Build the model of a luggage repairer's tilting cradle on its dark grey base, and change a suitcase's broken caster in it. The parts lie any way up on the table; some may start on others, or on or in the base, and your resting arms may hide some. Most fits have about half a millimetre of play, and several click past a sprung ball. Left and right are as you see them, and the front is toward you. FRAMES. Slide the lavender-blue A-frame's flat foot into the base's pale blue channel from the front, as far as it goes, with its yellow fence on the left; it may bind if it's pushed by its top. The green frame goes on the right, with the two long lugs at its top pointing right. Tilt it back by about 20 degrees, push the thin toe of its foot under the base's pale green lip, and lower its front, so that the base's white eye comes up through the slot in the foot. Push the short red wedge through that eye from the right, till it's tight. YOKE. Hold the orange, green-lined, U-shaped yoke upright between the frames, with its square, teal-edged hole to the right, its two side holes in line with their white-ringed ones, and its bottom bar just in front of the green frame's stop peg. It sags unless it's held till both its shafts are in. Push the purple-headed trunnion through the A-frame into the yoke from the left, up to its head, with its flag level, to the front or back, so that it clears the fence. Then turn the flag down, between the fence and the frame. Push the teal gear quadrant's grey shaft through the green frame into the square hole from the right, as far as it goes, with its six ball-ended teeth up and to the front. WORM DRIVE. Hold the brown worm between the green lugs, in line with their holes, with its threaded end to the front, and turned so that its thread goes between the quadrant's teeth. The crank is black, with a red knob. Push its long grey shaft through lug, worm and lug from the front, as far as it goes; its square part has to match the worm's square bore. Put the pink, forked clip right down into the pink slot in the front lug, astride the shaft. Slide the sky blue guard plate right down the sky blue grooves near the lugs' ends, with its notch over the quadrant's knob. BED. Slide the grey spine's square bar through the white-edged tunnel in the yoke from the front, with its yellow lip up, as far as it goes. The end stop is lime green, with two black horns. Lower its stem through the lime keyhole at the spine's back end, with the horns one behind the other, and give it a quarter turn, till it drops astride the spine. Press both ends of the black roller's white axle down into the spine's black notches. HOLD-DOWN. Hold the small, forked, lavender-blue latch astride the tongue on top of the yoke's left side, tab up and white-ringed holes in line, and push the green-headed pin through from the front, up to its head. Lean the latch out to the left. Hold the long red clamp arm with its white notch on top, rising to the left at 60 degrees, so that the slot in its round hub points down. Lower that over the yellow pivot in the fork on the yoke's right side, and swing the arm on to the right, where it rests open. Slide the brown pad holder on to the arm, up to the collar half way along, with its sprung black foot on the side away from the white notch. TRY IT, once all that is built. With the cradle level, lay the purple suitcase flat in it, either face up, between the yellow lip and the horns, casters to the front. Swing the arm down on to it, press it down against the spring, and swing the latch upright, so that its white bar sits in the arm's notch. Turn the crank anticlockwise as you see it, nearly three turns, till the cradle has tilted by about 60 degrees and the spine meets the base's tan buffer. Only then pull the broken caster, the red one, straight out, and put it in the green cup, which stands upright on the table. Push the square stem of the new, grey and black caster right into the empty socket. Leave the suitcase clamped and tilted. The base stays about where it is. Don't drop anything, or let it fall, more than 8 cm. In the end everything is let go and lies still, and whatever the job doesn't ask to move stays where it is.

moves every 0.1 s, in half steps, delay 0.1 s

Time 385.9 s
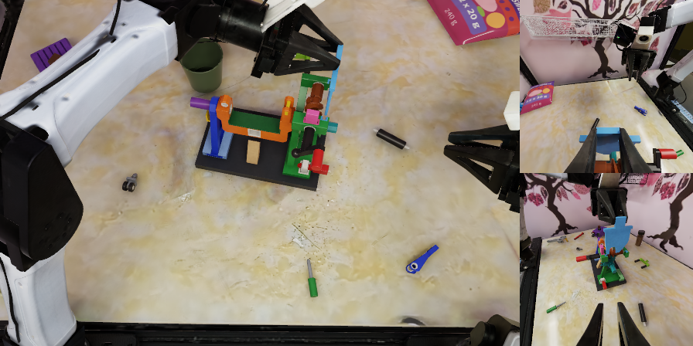C566 R563620311417529548551501586018 L530614336595524481480500402025

L497504504
L497502504
L497504504
L497502504
L498502502
hold
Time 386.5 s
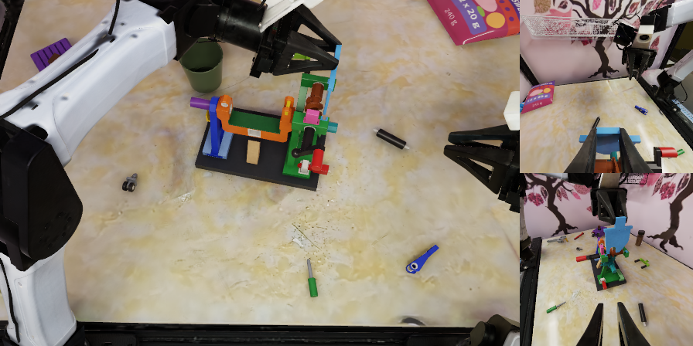C566 R563620311417529548551501586018 L529614336595524481480501402025

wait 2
L504500498
L505500495
L505500495
L505500495
L505500495
L505500495
L504498498
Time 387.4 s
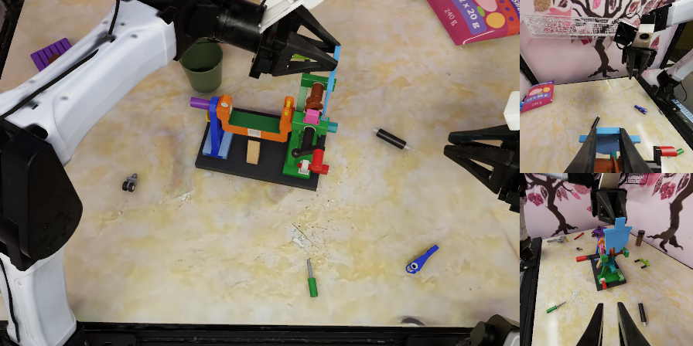C566 R563620311417529548551501586018 L529615336595524481480500402025

L502496500
L502496500
L502496500
L502496498
